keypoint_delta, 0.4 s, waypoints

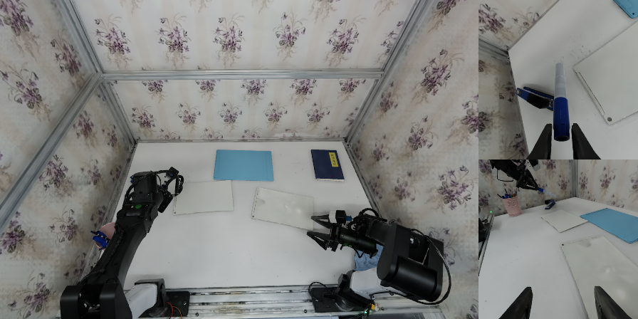R 273 770 347, -90 14 41, 42 9 90, 60. L -280 723 460, -11 67 74, 81 49 -33, 17. Camera 882, 1 76 65, 100 -2 0

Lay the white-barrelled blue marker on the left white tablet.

R500500500498500496502500504 L563556481573431537570464528
